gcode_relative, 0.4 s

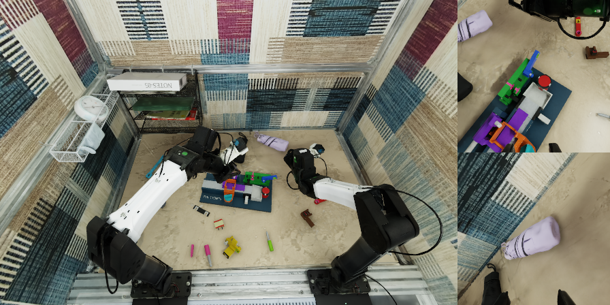R 461 -217 144, 91 -10 -40, -37 -63 -69, 37. L 308 44 260, 28 -67 -69, -91 -40 2, 24. Camera -109 69 863, 63 0 -78, -2 -100 -1

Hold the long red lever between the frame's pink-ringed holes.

T1 G91 G1 X5.5 Y-38.4 Z-13.2 A-1.4 B9.8 C-1.7 S37.7
